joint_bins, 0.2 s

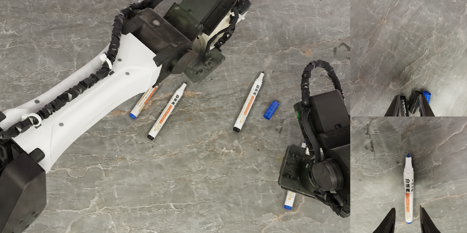R joints 21 89 54 -53 1 33, 240 -209 42, 3 0 -100, -20 -98 -1, 33. L joints -37 132 110 -42 -2 9, 447 -20 52, 36 -23 -90, -69 -72 -9, 25. Camera 163 -5 751, 22 2 -98, 11 -99 0

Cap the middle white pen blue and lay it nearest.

128 129 128 128 128 128 90 127 140 150 112 130 135 67
